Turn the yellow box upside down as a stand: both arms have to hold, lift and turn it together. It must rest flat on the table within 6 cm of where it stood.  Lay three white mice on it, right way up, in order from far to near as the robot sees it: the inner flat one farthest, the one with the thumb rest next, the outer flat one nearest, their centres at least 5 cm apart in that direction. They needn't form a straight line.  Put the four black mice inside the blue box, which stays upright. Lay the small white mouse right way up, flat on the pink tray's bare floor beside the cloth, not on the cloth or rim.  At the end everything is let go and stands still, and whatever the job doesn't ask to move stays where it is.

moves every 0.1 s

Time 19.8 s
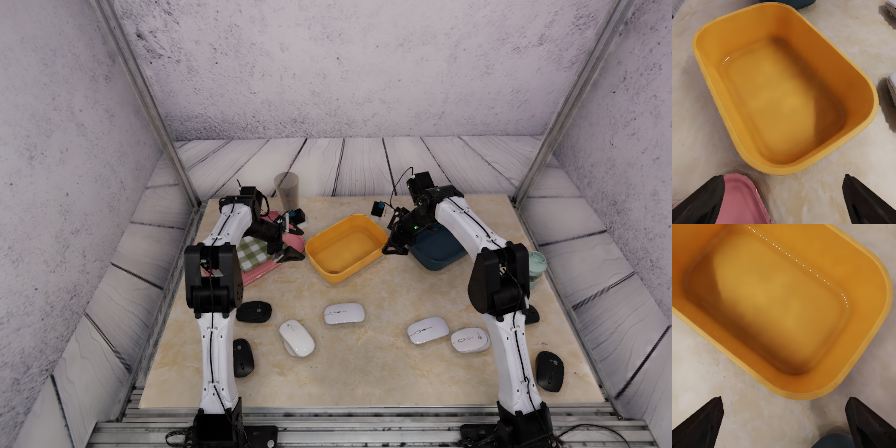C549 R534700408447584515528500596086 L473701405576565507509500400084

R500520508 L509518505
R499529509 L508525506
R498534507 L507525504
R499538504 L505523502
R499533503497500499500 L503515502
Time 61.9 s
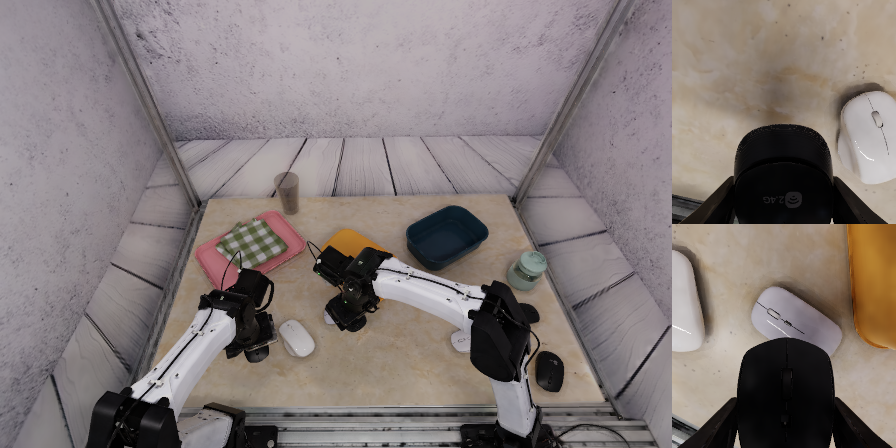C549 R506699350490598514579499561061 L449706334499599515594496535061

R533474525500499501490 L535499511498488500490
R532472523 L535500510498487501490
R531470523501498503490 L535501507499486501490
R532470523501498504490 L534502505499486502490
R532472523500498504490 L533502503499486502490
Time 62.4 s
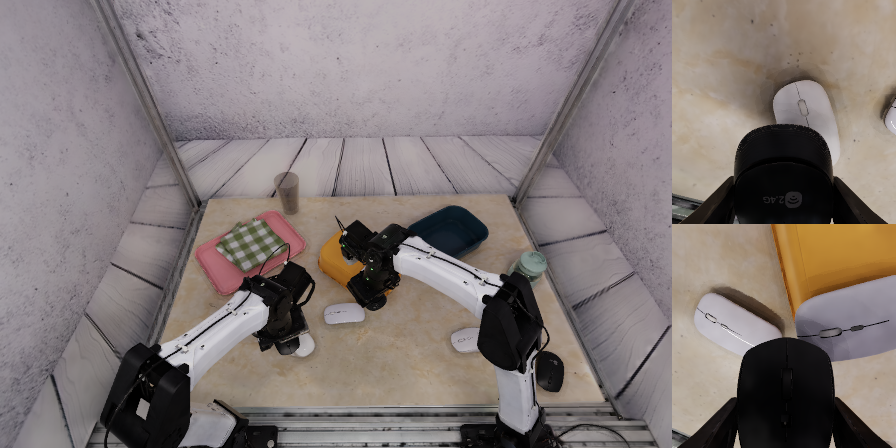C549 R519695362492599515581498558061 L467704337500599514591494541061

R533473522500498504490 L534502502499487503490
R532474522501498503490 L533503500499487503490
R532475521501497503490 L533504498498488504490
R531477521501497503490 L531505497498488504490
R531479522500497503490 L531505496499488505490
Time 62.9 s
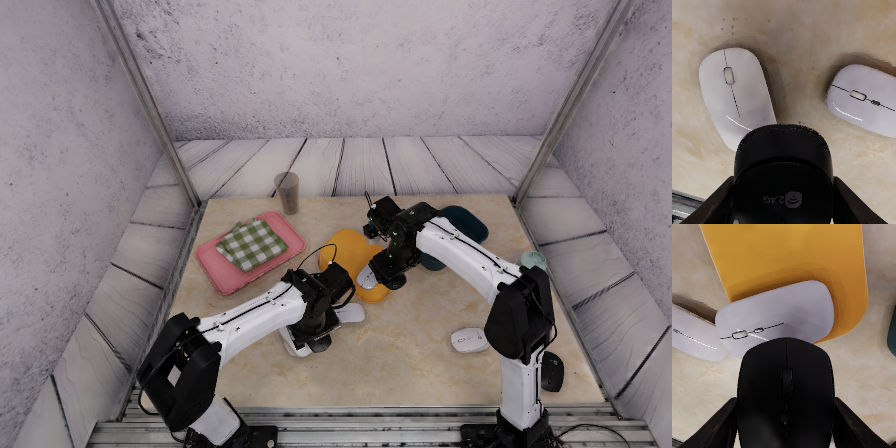C549 R533689373492598517583498556061 L485704338501599513588493547061

R531482522500498503490 L530506495499488505490
R531486522499498503490 L530506495499488505490
R531494522498498502490 L529506497499488506490
R530499522497497501490 L529506498500488506490
R530501522497497501490 L528508499500489506490
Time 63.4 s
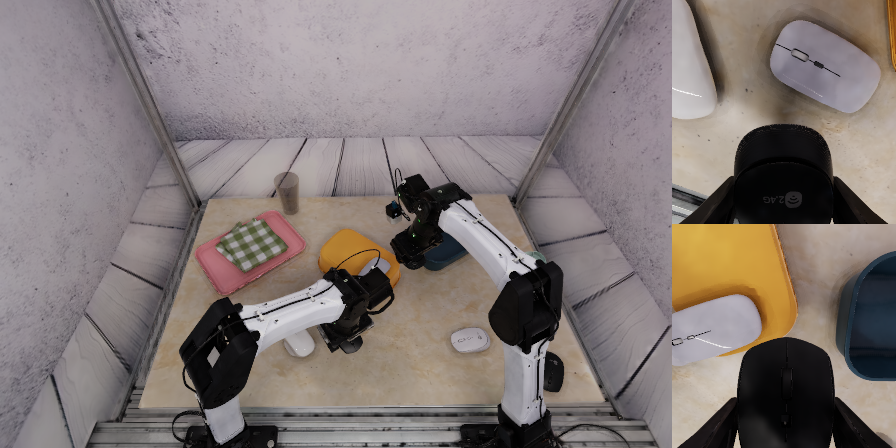C549 R546684385491598520585497553061 L503704337500599514584492553061

R529500522498497502490 L527509498500489507490
R530501522498498502490 L526513497500490507490
R530502523498498502490 L527515497500490507490
R529507523498498502490 L524521495500490507490
R528511522498497503490 L523524494500490507490
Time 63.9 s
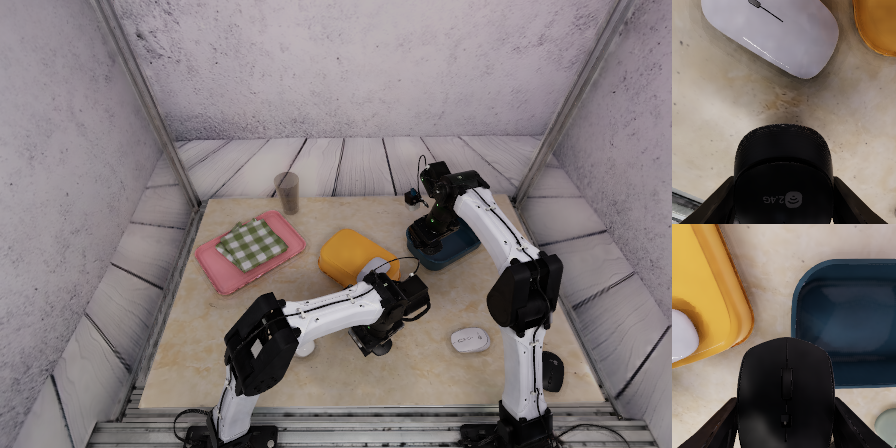C549 R560685396492598521586496550061 L521707336499599514580492559061

R526517521497497503490 L513532495500491508490
R523520522498497503490 L505537496500493507490
R519524522498497503490 L496536499500494507490
R515528521499497503490 L492533501501495506490
R510531522500497503490 L489526501501496506490
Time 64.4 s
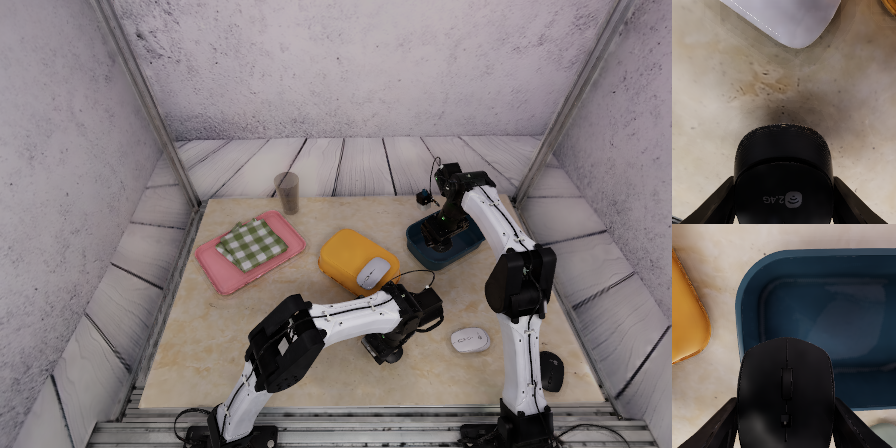C549 R570695405493598517587497550061 L526715335497599514578493562061

R507533522500498503490 L487521500501497506490
R503536521500498504490 L488517500500497506490
R501537520500498504490 L487515499500498506490
R498536517501498504490 L487515499500498507490
R497535515501498504490 L486515499500498507490
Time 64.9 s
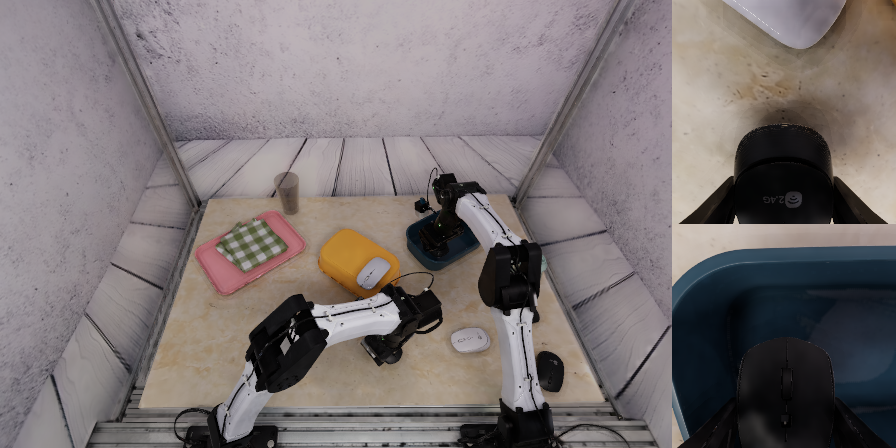C549 R571710411494599516587497550061 L526717335497599515577493563061

R496530511501498504490 L487513499500498507514
R496528507500498504490 L490509499499498505511
R497520503499498503490 L495503499500499503510
R497512501499498503490 L496501499
R497507500499498503490 L497500499
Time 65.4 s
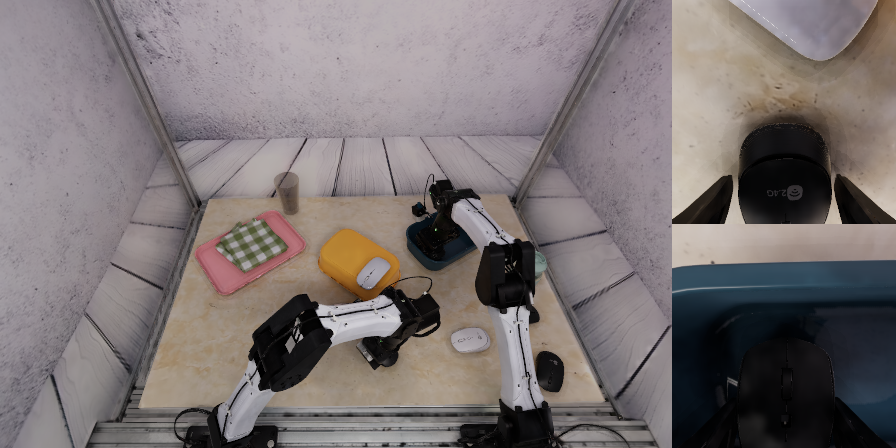C549 R571716414493598517587497550061 L524719335492599515576496564072

R497505499499498503490 L497501498
R498505498498498503490 L498501498
R498506498498498503490 L500494499
R498505498498498503490 L501486499
R499504498499499502490 L502473500
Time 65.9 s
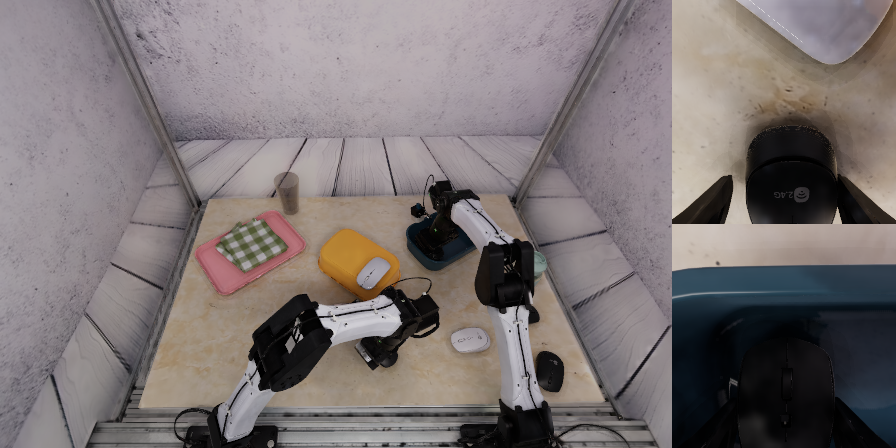C549 R570718413491598516586499551061 L522719334490598514576499564072

L504460502
R501500499500500501514 L501456505498508496505
R501499500500500501509 L496458507496516495505
R501498500500500500508 L493465507494523494505
L494469510494527492500
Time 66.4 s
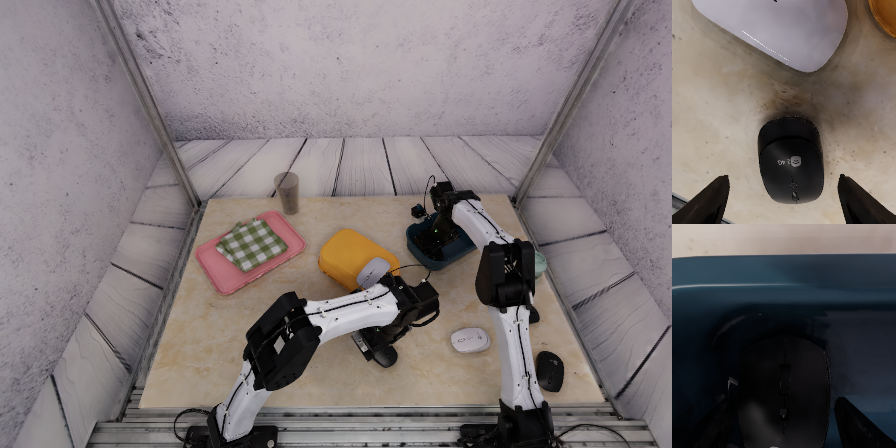C549 R570718413490598516586501551070 L521710336491599511584501555078

R500492499 L497474510494529490500
R501485498 L498479508495531490500
R502472496501500500500 L498483507495532489500
R503460496503500500500 L500485509497532488500
R505451491503499500508 L502485511498532486500
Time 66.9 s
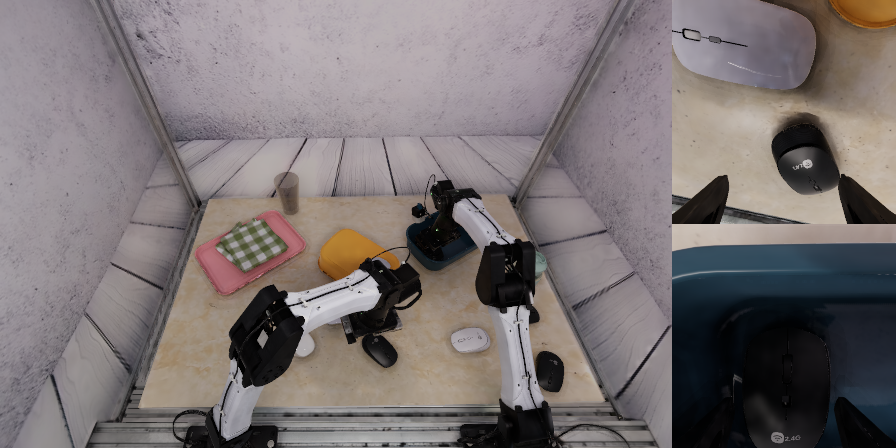C549 R571716412490599514586501552072 L516707339499600504597500526078

R506441488505497500508 L504484512500533485500
R508438480505492500511 L505484512501533484505
R508441473505488499507 L506484512503533483505
R509458462502483498505 L506484512504532483500
R508474456500479497500 L506483513505532483500
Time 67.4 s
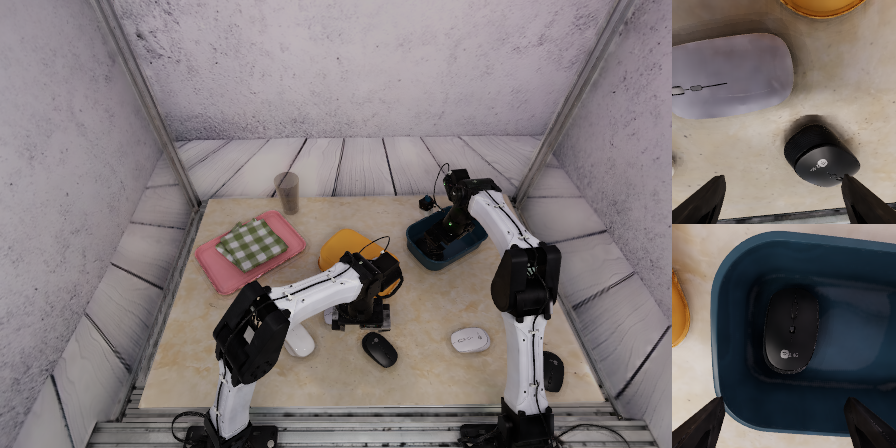C549 R574700403489598516579499561084 L512707343509600498599491492083

R507488454499477497500 L507482514507532482500
R507493456500476498500 L507482515508532482500
R507494460502476499500 L507482515509532482500
R507492463504476500500 L508481515510532482500
R506492464504476500500 L508481515511532482500
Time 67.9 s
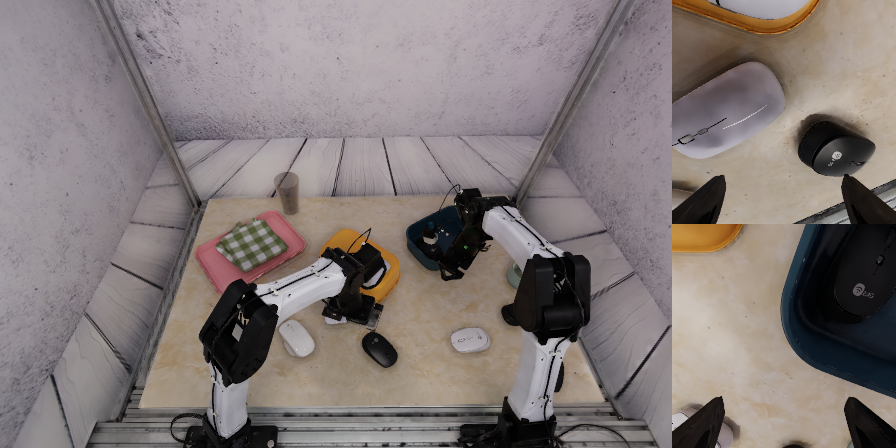C549 R577702383488599506559502581085 L509707346519598497590481460083

R505493464504476500500 L507481515512532481500
R505495463504476500500 L508480516514532481500
R505497461503477500500 L507480516515531481500
R506498461503477501500 L508479517516531481500
R505498461503477501500 L508479517517531481500
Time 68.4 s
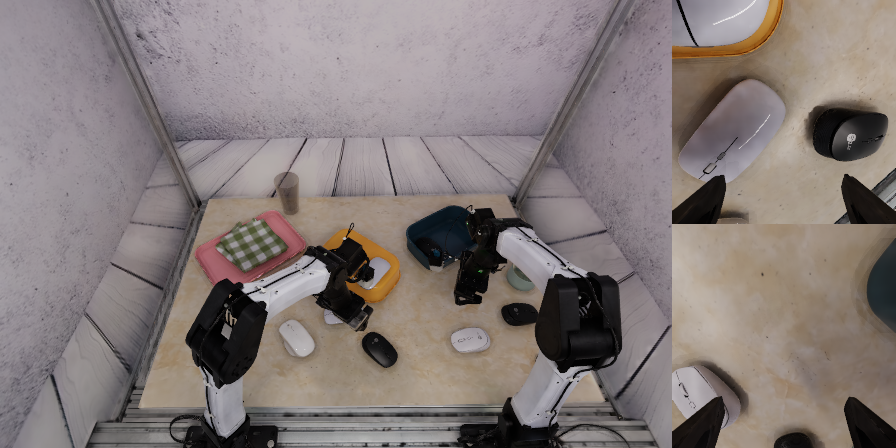C549 R580703367487599503535502594085 L506707350529596496570476433083

R505500460502477502500 L508479517518531482500
R504501460502476502500 L508478516519531482500
R503502459502476502500 L508478516520530482500
R503503460502477502500 L508478517520529482500
R501500472502483502500 L510478514517523484500
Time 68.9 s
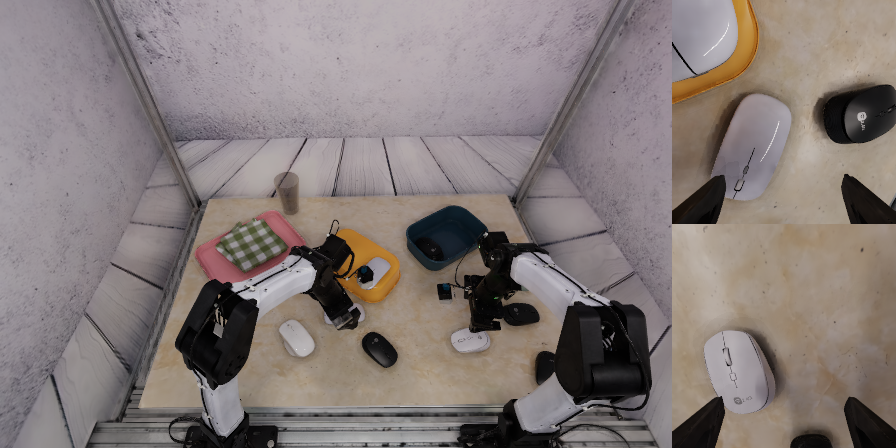C549 R583706350485599499509502600085 L503707353538592497544479412083

R501500476502484502500 L510479514518522484500
R500501478501486502500 L509480513518522484500
R500502477500488502500 L508480513517519485500
R500501479500489502500 L508481515518519485500
R499500481501490501500 L510483514518518486500
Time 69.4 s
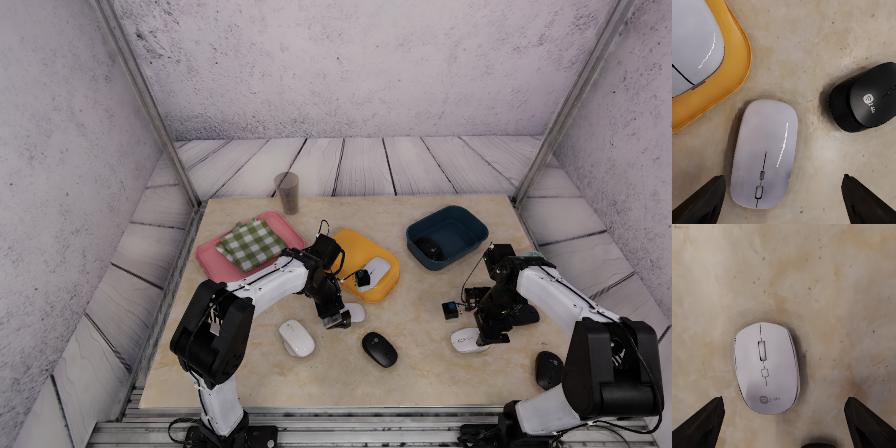C549 R584708343484599497494502600085 L501708355544590499524486404083

R499500482501492501500 L509484513517518486500
R499498485500494501500 L510483512516515487500
R499497491500496501500 L511483512513511487500
R499497494 L512485510511508488500
R499497494 L513486510510506489500
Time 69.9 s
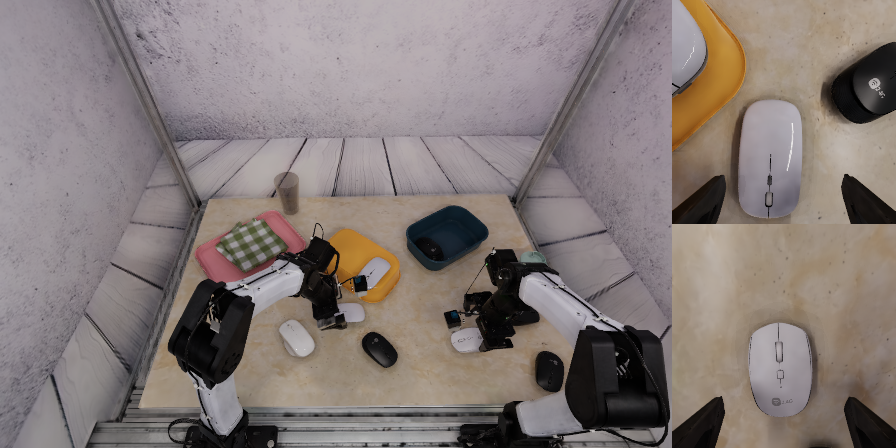C549 R584709340484599497487500599085 L500711356548588500513493401083

R499497494 L512487510509505490500
R499497494 L512487510508505490500
R499498494 L512485509507504490500
R499499494 L511485508507504491500
R499500494 L511485508506504491500
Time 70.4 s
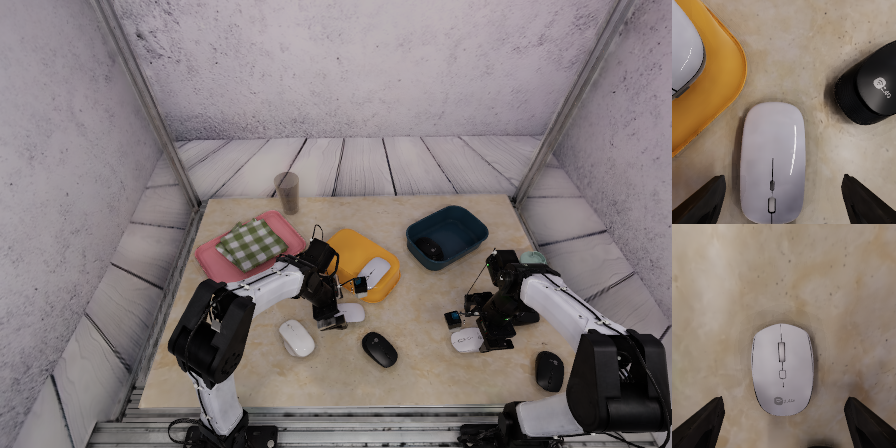C549 R583708339483599498487500599085 L501711357549587501512495401083

R500500496 L511484508506504491500
R500500498 L511484508506504491500
L511484508506503491500
L509485507505503492500
L506487505504502494500
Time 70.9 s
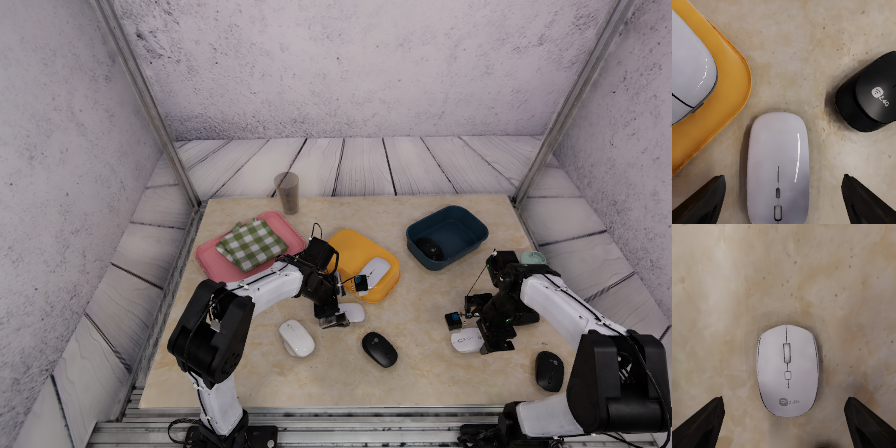C549 R583708339483598497487501599085 L503710358554584503509497400083

L504490503503501496500
L502493501
L501497500
hold
L499503499
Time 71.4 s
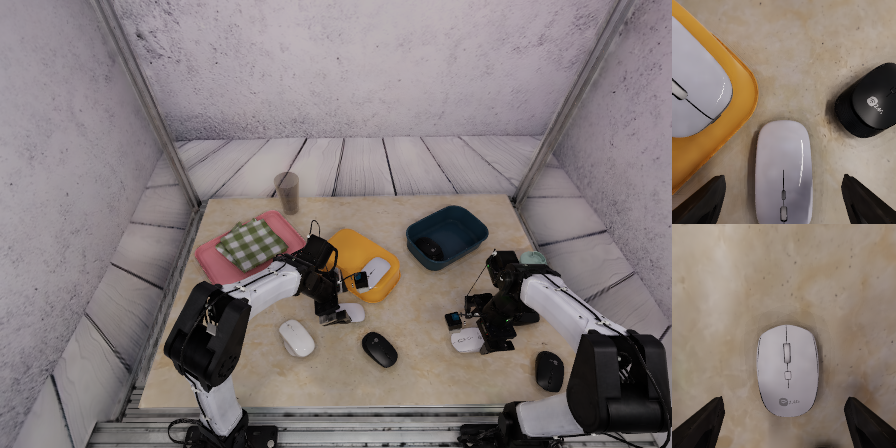C549 R583708339483598497487501599085 L504707359556582504508499400083

L499503499
L499503499
L499502499
L499502499
L499502499
L499502499
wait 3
R500505501500499500500 L499506501
R500510503500497500500 L499511502
R500520503 L500521503
R500528504 L500529504
R500532504 L501534504
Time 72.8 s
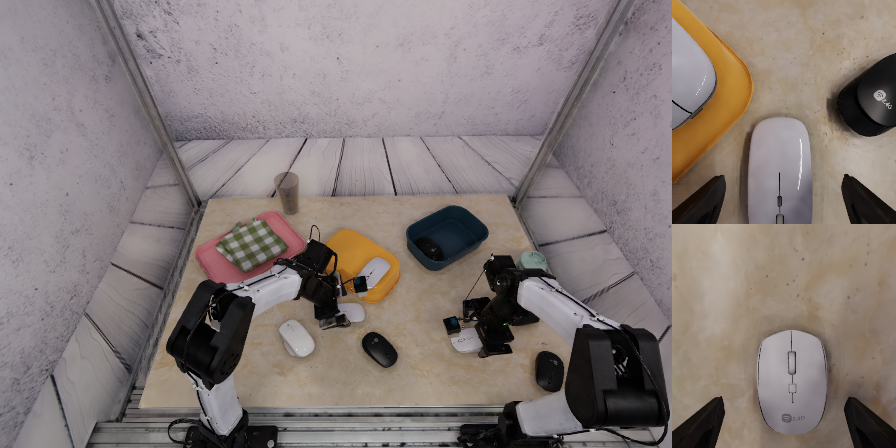C549 R583713338483598495485503599085 L503712358556583504508499400083

R501530506 L501534504
R501522509503499500500 L501524506
R501515509503499500500 L502515507
R500508508 L501509507
R500505506 L501507505
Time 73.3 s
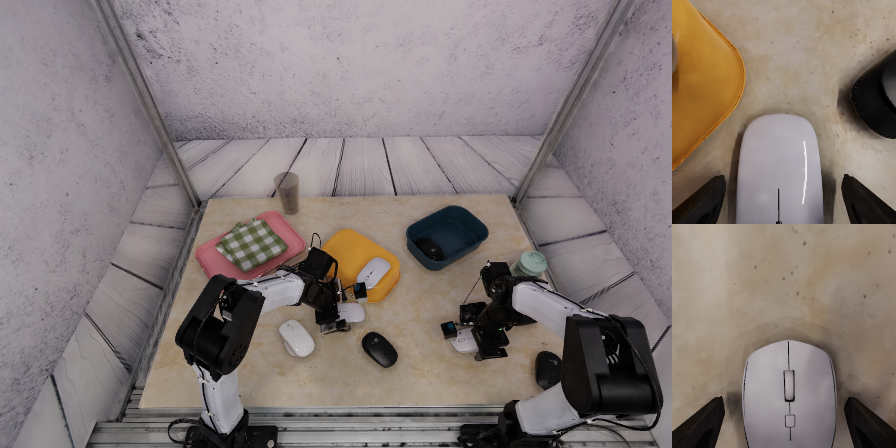C549 R584719339483598497485501599085 L504718359557582504508500400083

R500505503 L499508503
R500505501 L499508502
R500505501 L498509501
R500504500 L498509501
R500502500500499500460 L498507501499500501460
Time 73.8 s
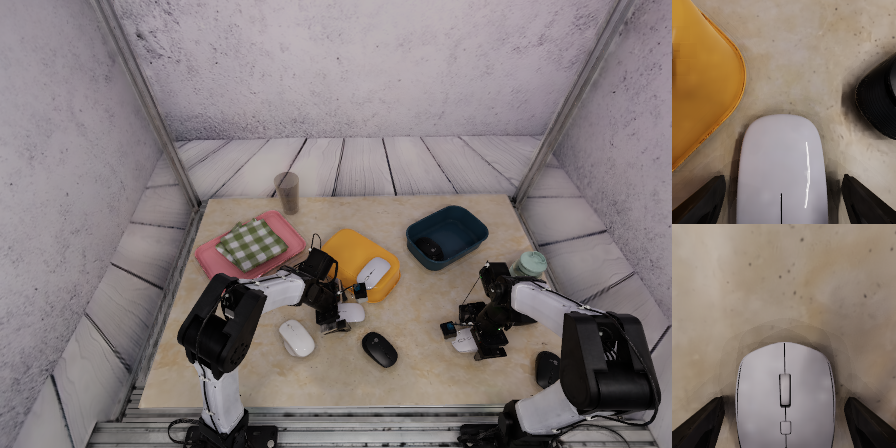C549 R584721339483598496484501599076 L504720359556583504508499400074

R500501500500499500460 L499504501500500501460
R500500500500500500460 L499501501500500501460
R500500500500500500460 L500500500500500501460
R500500500500500500460 L500500500500500501460
R500500500500500500460 L500500500500500501460
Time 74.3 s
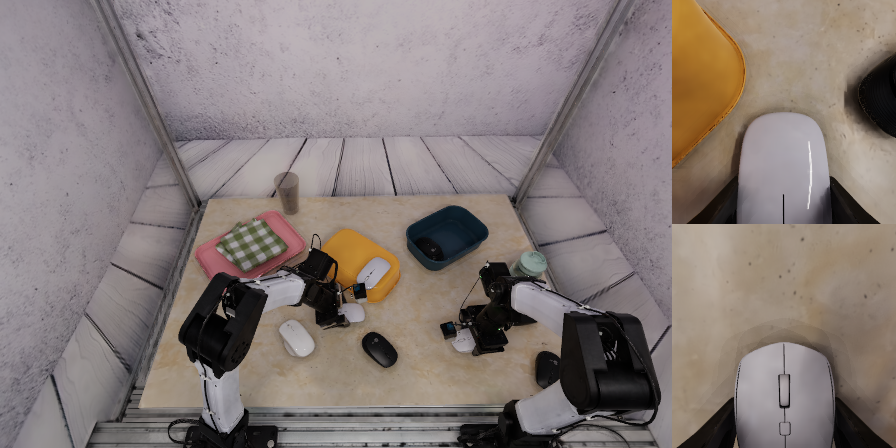C549 R584721339483598496484501599061 L504720359556583504509499400055

R500495500 L500495500
R500490500 L500490500
R499477500 L498478501
R498464499500499500490 L497464503501499500490
R494456501501497500490 L493456507501497499490
R491455499501496500490 L490450511503496498490
R492470495499496500490 L493459510503497498490
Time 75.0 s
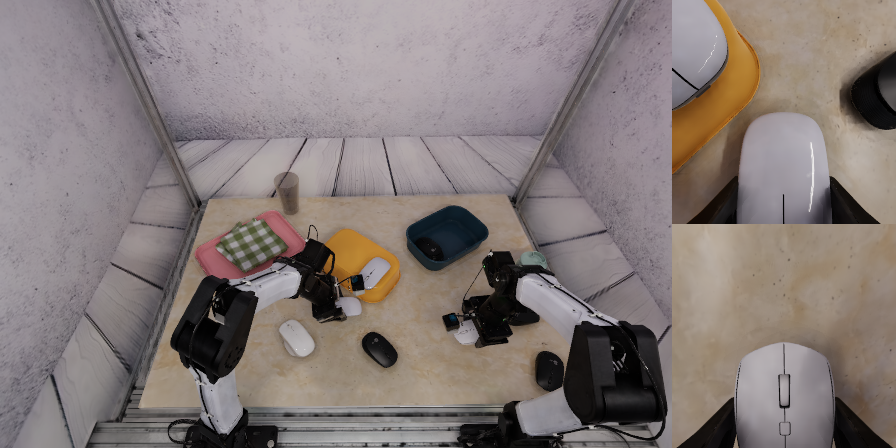C549 R583710341483599497482500598061 L501712361554584505512498401055

R495482492498498500490 L497472505502498498490
R498490493 L501482500
R498490497 L501485500
R498491500 L503484502503500497490
R498491501 L503484503503501497490
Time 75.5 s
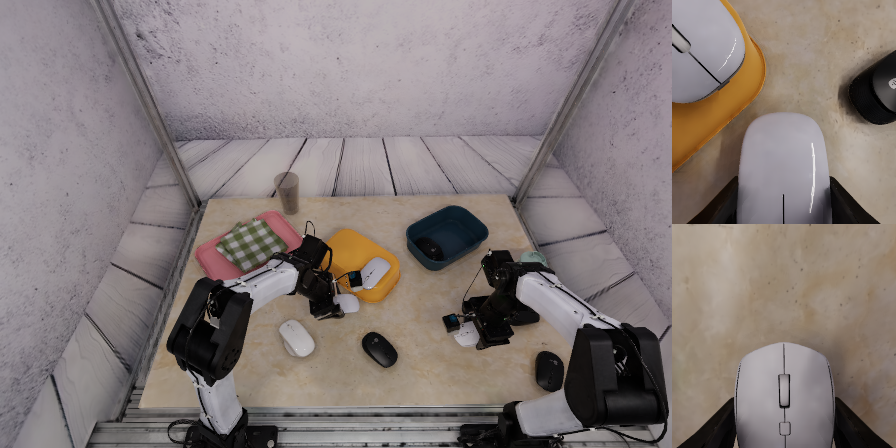C549 R582709339483598494481503598061 L500710361553585504513497401055

R498491502 L503484503503500497490
R499493502 L503487503503500497490
R499496501 L503492502
L502497501
hold
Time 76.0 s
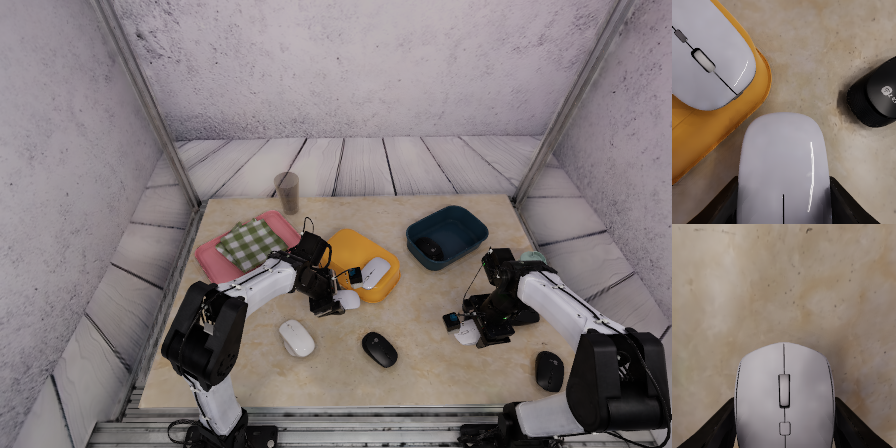C549 R582707339483598495480501598061 L500707362555583507513500401055

hold
hold
R494501500 L502494501
R488501499 L501488501
R477502496 L501475504
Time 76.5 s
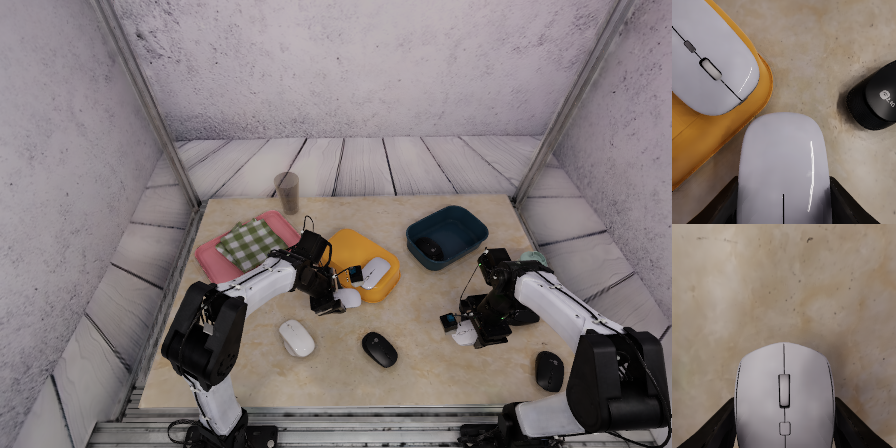C549 R579707338483598495479502598061 L501705362556583507513500401055

R470503494 L500466505
R465504491501503500490 L499461511499498501490
R464506487501505500490 L497462513498496501490
R465508484500506500490 L496471519496494502490
R466508483500507500490 L494482523494493503490
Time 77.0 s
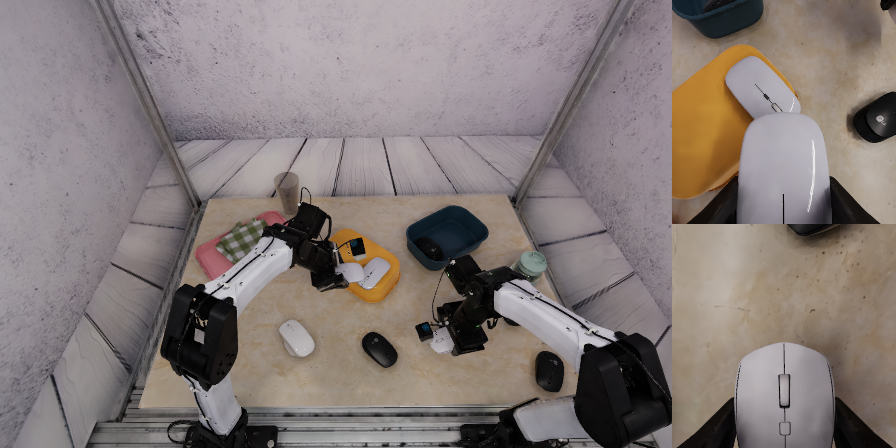C549 R564706333483598495476501597061 L502686372558580514516506401055

R467508482500507500490 L494496529492491504490
R468508481500507500490 L493506531491490504490
R470512480501507500490 L493511533492490504490
R472517481501508500490 L492511536493489504490
R482527487501507500490 L493512539494489504490
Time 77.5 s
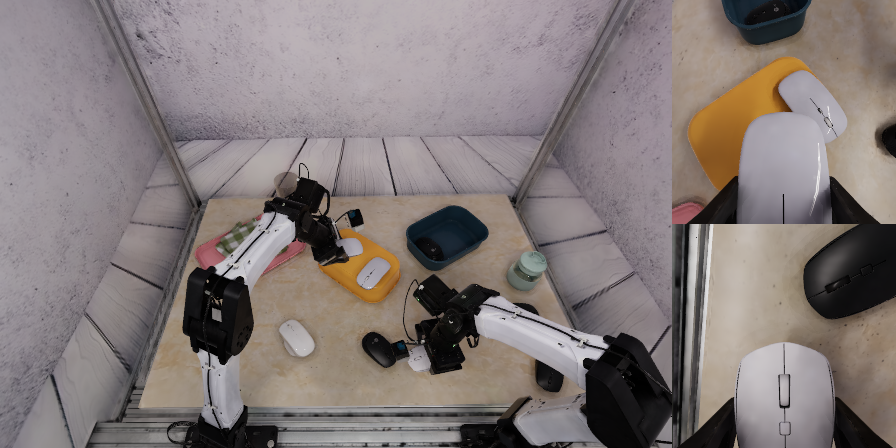C549 R550709323483598493477502597061 L502681387557580518526503404055

R490534496502507500490 L493515540495489504490
R496533503502506500490 L493521539494489504490
R498531506503505500490 L492525539494489504490
R498520508503503500490 L493529539494489504490
R499513507503502500490 L494532538495489504490
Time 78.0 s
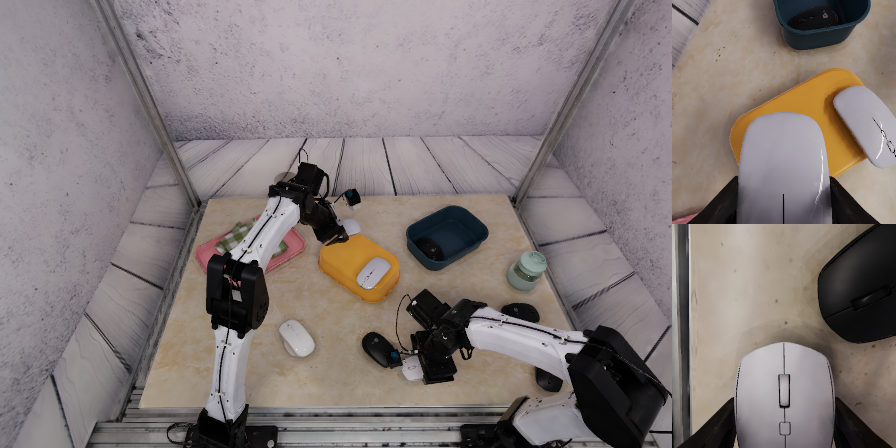C549 R548718322482598494482503598061 L501683404556580524537502407055

R500509506 L497538535495489504490
R501508504 L500542532495490504490
R502509502 L505545525496492504490
R503509502 L509547521496494504490
R503508501501500498514 L510542514497496504490
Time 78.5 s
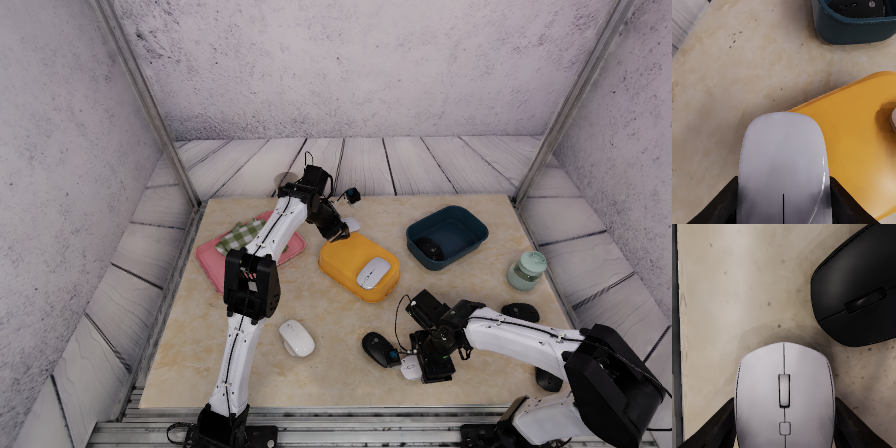C549 R548719322482598495483502599061 L502695415553581525545499411055

R503505501501500499511 L510534513499497503490
R502502501501500499510 L508525507500498503490
L507517505500498503490
L504515504500498503490
L502516503499498503490
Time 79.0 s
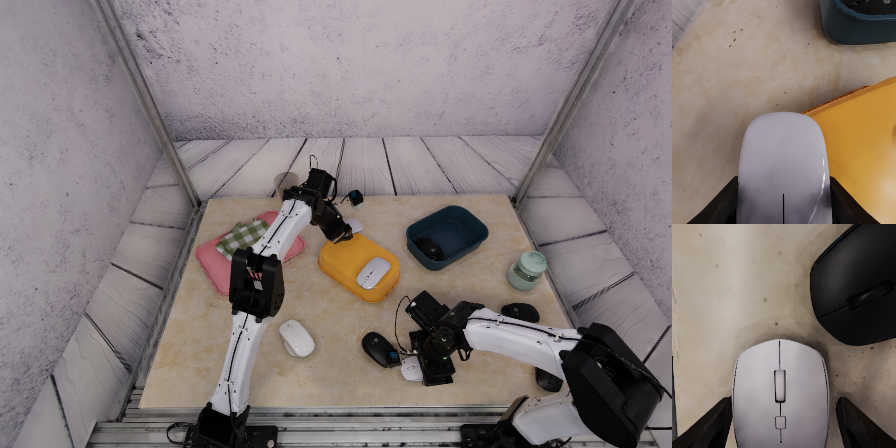C549 R549720323483598496483501599072 L504698416552581526546499411055

L501517503499498503490
R500494500 L501517502499498503490
R499487500 L501516502499499503490
R498473501 L501514500
R497460503 L500510499
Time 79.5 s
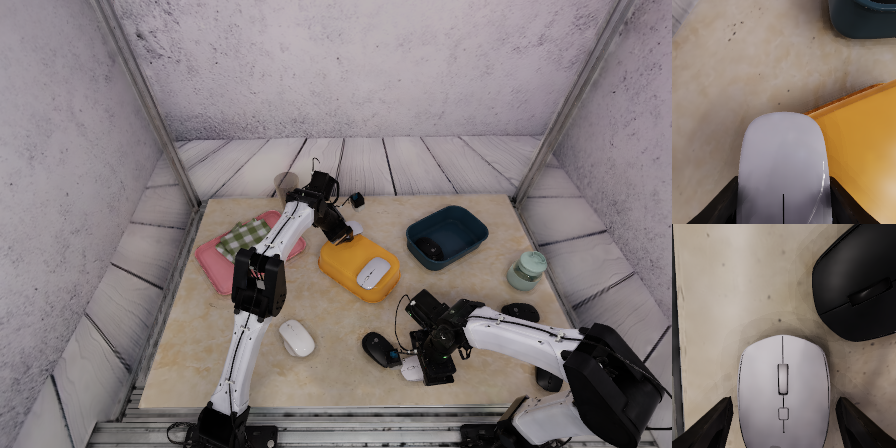C549 R549717323484599496483502599072 L505702417550582526547500412055

R492455505502507502505 L499504499499500501514
R490458504502513501505 L499500499500500500512
R488472503501520500505 L499499499500500500510
R485483505501525500500
R483491509502528501500 L495494496
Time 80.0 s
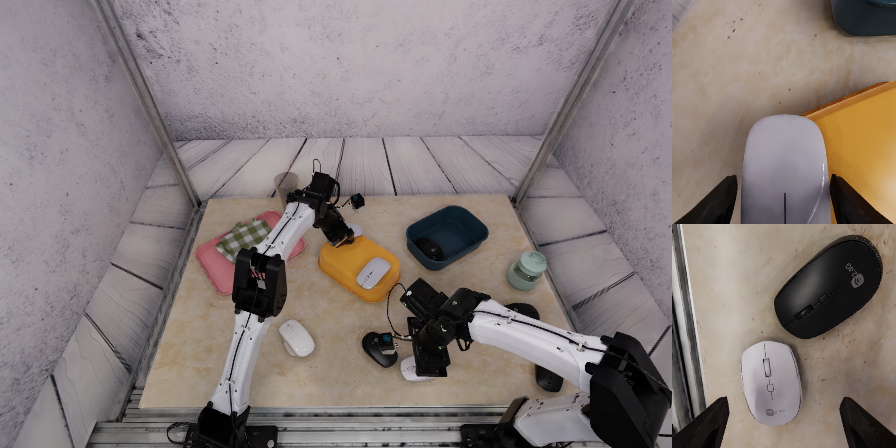C549 R543706325482598502500498600078 L505703418550583527547500412066

R479495512503530502500 L492488495
R477497515503530504500 L485476492
R473496518505531506500 L481462489
R472494520505531508507 L476453484498496499512
R470493521506531509507 L472446481496492498512
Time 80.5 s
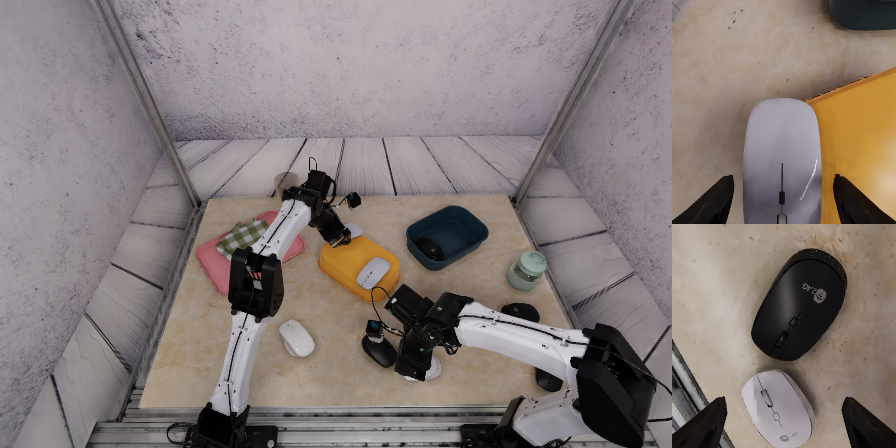C549 R537708327483598509533497594083 L501698415548584525549498413074

R469493521506531510500 L474454478493487498511
R469493521506531511500 L477466476489482498505
R470493520505529512500 L481480477486478498506
R470492520505528512500 L482486479484476498500
R473491519505524511500 L483489481485474498500
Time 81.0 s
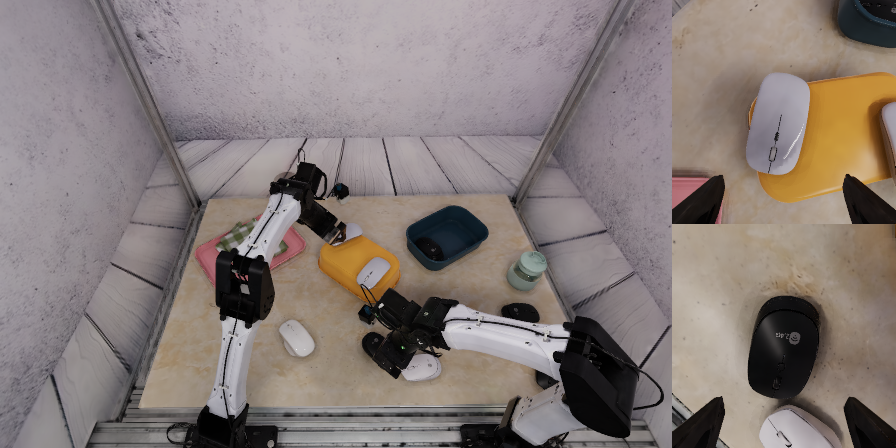C549 R529709330480596517562499579084 L495690409545586524566486426085

R475490517505521511500 L483487482486473498500
R481490515505515509500 L483485482487473498500
R485490513504510507500 L484483484488473498500
R488491511504505505500 L484484483488472499500
R490491510504503504500 L484487482488472499500
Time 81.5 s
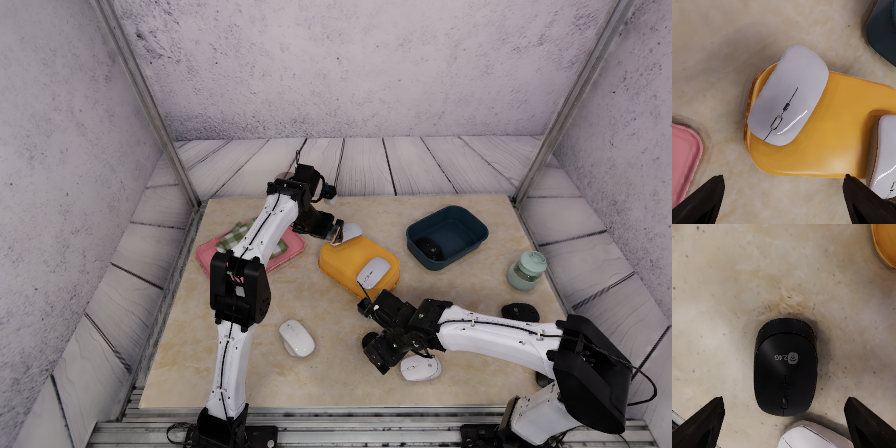C549 R526709332478595521573501569084 L490690404539590522585475454085

R490491509504502503500 L484488482488472500500
R491491509504501503500 L485488482489472500500
R492492508503501503500 L485487483490471500500
R495495505 L484488481490471500500
R498498502 L485487482491471500500
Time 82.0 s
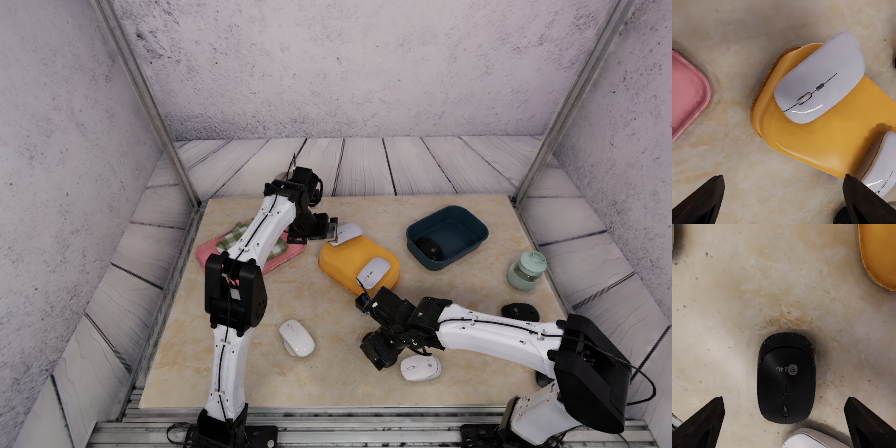C549 R523707334475594525574501568084 L486690399531593521595470489085

L486487482491471500500
L486487481492471500500
L486488480491471500500
L485489480492471501500
L485488481492471501500
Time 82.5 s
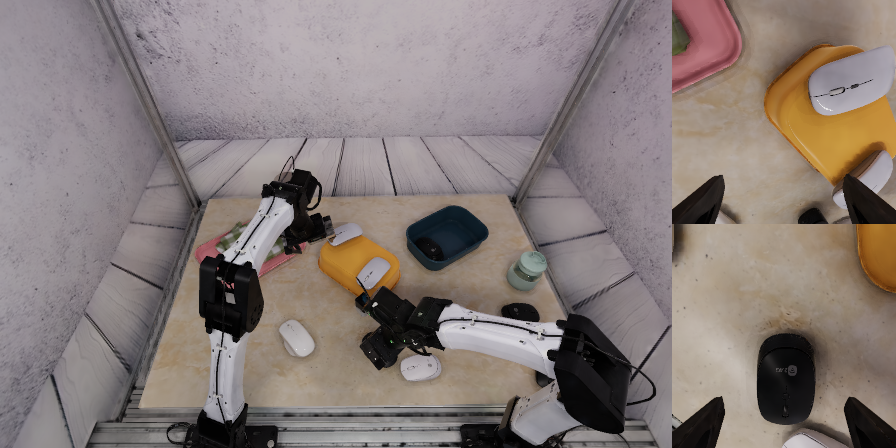C549 R523707335475594525574501568084 L482689395525595520592471525085

L485489480493471502500
L485489480493471502500
L485489479493471502500
L484489479494470502500
L484490479494471503500
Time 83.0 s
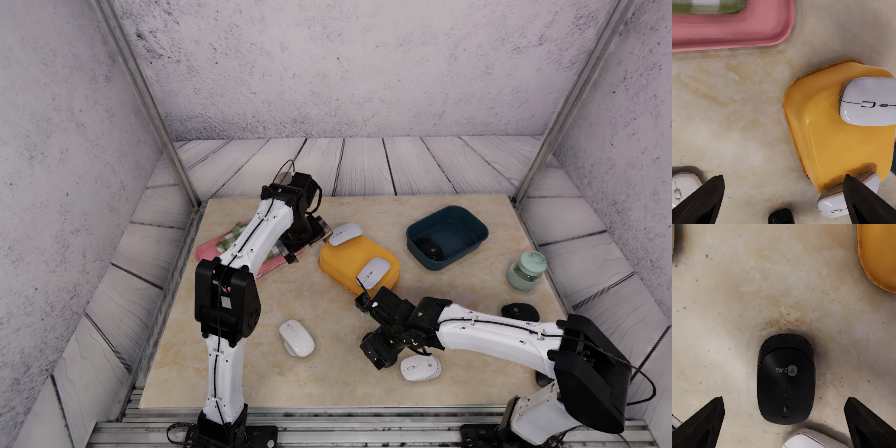C549 R523707335475594525574501568084 L479689390518597519578475557085

L484490480495474503500
L486489483496479503500
L487490484497481503500
L487490484497482503500
L487491483497482503500
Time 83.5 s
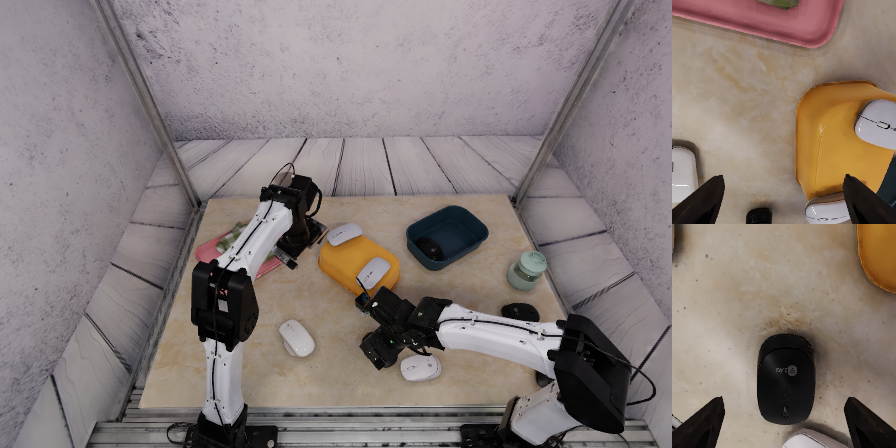C549 R523707335475594525574501568084 L477688387512598518562478576085

L487490483497483503500
L488490485498487503500
L490490488498492503500
L492491489499496503500
L493491490499498503500
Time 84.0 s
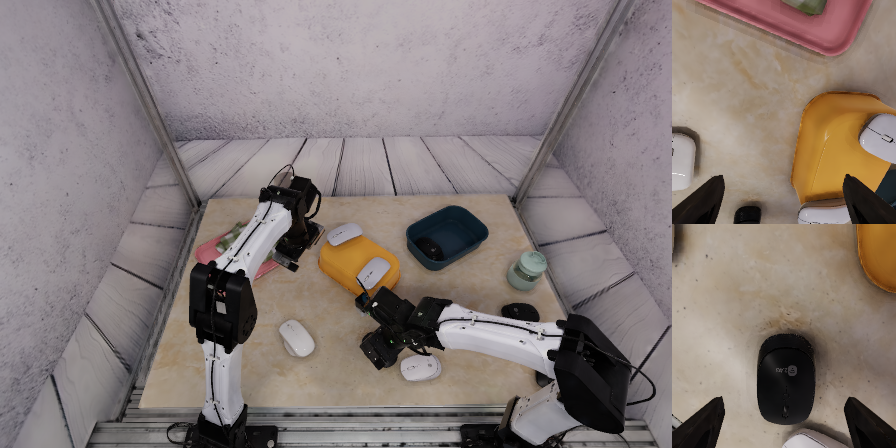C549 R523707335475594525574501568084 L475688385509598518552480583085

L493491490499499503500
L493491490499499503500
L494491492
L496493494
L498497497
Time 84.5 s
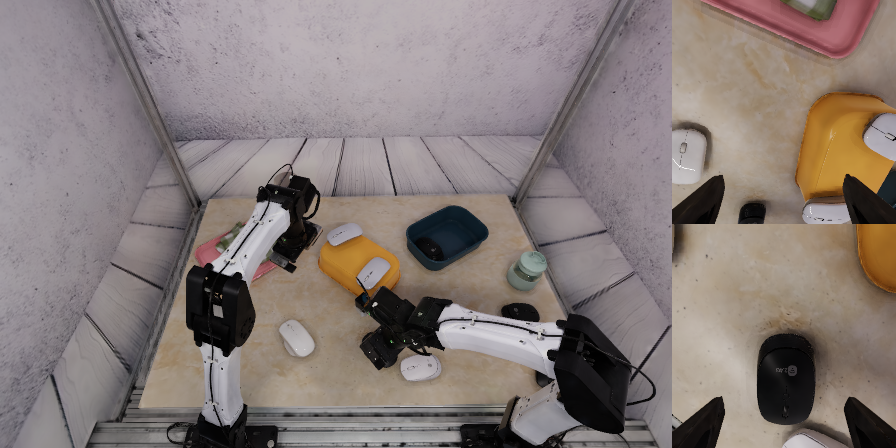C549 R523707335475594525574501568084 L474686383507598517552482584085

hold
hold
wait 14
R500505500
R500510501
R500520501500501500500
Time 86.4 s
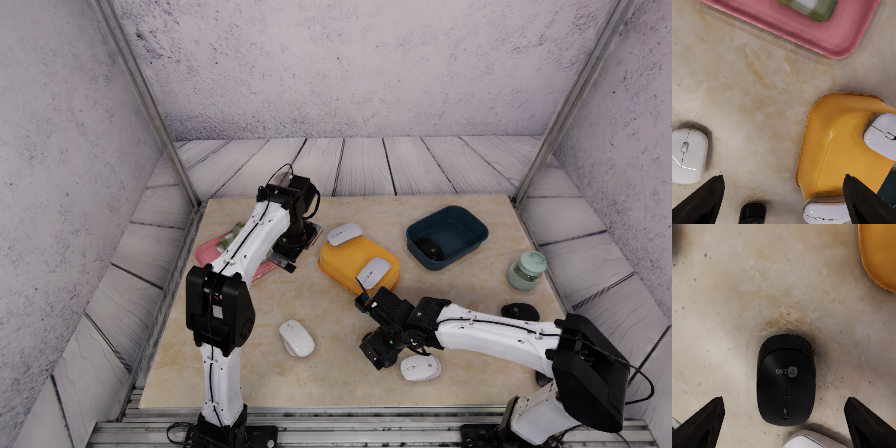C549 R523708335475594525574501568084 L474686383507598517552482584085

R500529501
R502534499
R501533500
R499522501
R498514503502501502500
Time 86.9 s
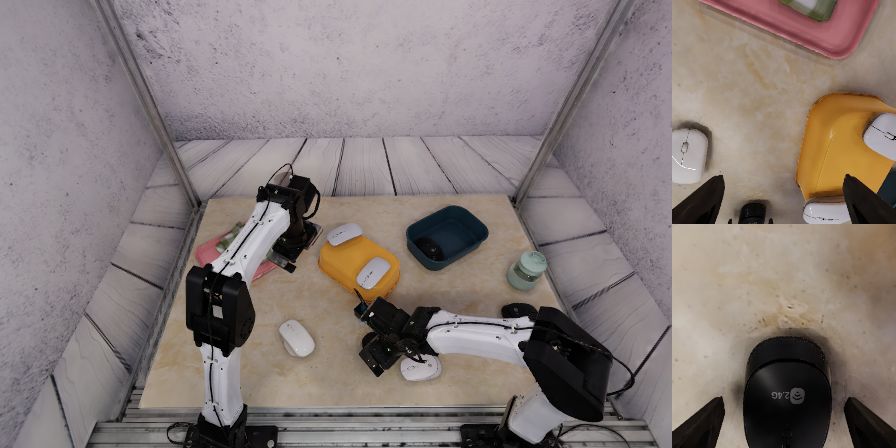C549 R523718334477594524574501568084 L474686383507598517552482584085

R499507502502501502500
R500506501
R503506499
R504506499
R505507498
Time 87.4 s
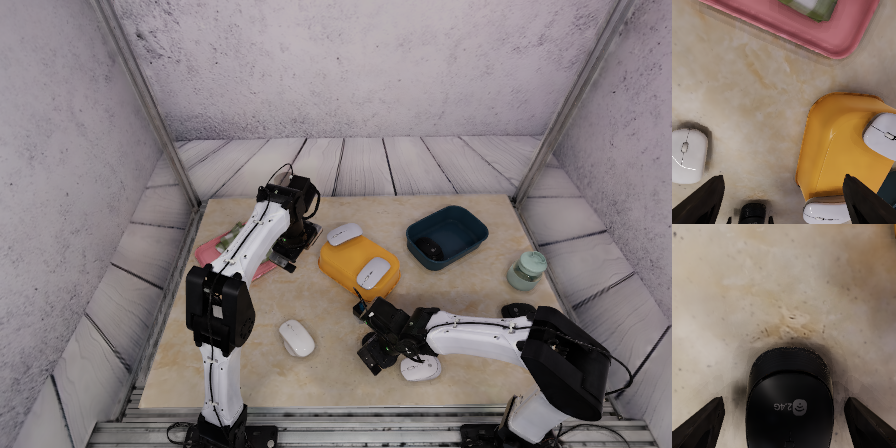C549 R522718335475593525574501568084 L474686383507598517552482584085

R505507498
R504505499500501499460
R502502500500501500460
R500500501501501500460
R500500501501500500460
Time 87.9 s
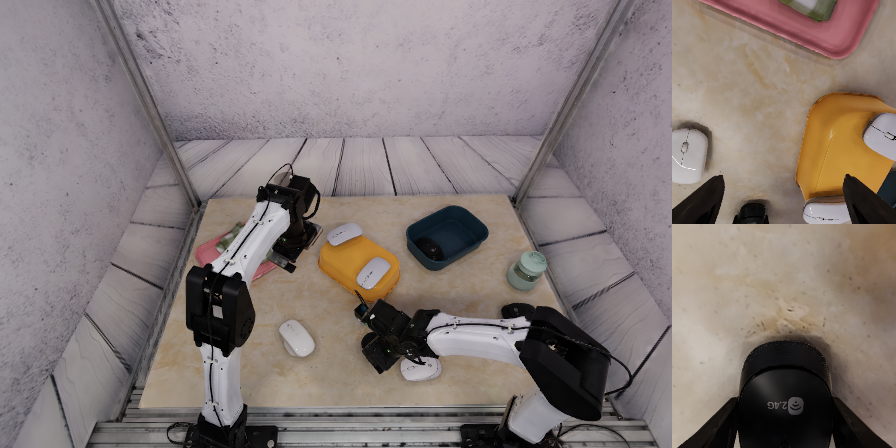C549 R523720335476594525574501567061 L474686383507598517552482584085

R501500501501500500460
R501501501500500500460
R501496500
R501491500
R501478501
R503465502500501500490
R505455506501502500490
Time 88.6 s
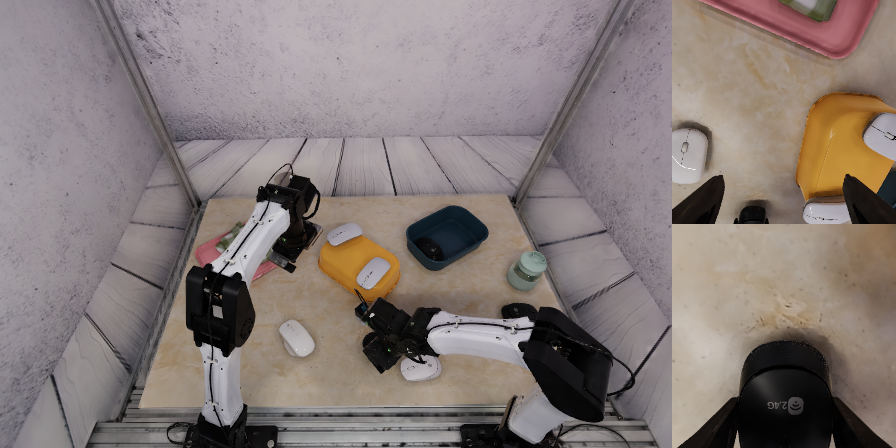C549 R524717334477594524574501567061 L474686383507598517552482584085

R506451511502504502490
R507464509501504501490
R507478504
R505487500
R502488500
